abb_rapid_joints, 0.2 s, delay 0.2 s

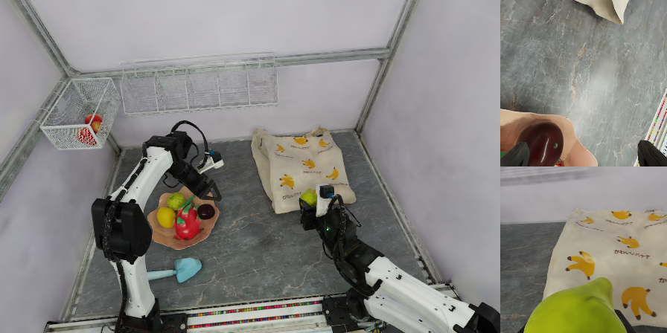R joints 32 44 17 11 21 14, 285 -199 175, 95 17 -26, 14 -98 -14, 51. L joints -15 115 107 -80 34 35, 352 111 169, -12 -56 -82, -75 -50 45, 82. Camera -121 3 873, 63 -3 -78, -9 -100 -3
T_ROB_R: MoveAbsJ [31.5,43.9,16.7,11.1,20.7,13.8], vmax, fine, tool0;
T_ROB_R: g_MoveTo 51.1;
T_ROB_L: MoveAbsJ [-15.3,114.7,107.3,-80.3,34.4,35.1], vmax, fine, tool0;
T_ROB_L: g_MoveTo 82.4;

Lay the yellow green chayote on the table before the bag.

T_ROB_R: MoveAbsJ [-6.1,37.9,19.7,-16.7,-6.4,-2.8], vmax, fine, tool0;
T_ROB_R: g_MoveTo 45.2;
T_ROB_L: MoveAbsJ [-17.1,115.6,106.5,-82.9,12.2,52.6], vmax, fine, tool0;
T_ROB_L: g_MoveTo 82.6;
